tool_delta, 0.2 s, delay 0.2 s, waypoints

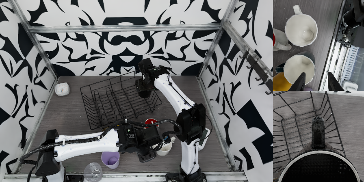R 56 674 570, -8 89 45, 99 2 15, 82. L 64 715 220, 38 92 9, 26 -2 -96, 38. Camera 889, 0 78 63, 100 0 0

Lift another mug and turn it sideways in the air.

R486501510497493501459 L486493509505493499501
